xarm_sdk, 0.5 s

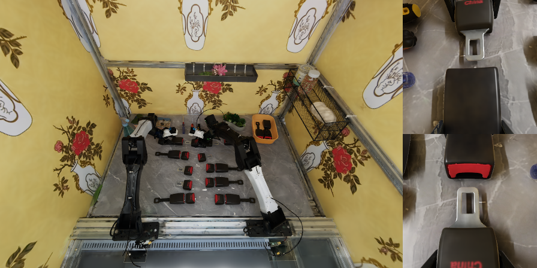R 499 28 16, 8 67 -74, 99 -12 -1, 51. L 516 177 22, 1 -74 -68, -99 9 -12, 49. Camera -137 26 899, 63 -3 -78, -3 -100 1
right.set_servo_cartesian([499.3, 28.1, 16.0, -179.1, -42.1, 82.3])
right.set_gripper_position(473)
left.set_servo_cartesian([516.2, 177.4, 21.8, -170.1, -46.6, -102.6])
left.set_gripper_position(452)

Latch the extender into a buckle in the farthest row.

right.set_servo_cartesian([501.1, 28.9, 17.6, -179.6, -42.4, 82.5])
right.set_gripper_position(277)
left.set_servo_cartesian([516.3, 173.7, 23.7, -169.6, -46.6, -102.7])
left.set_gripper_position(280)
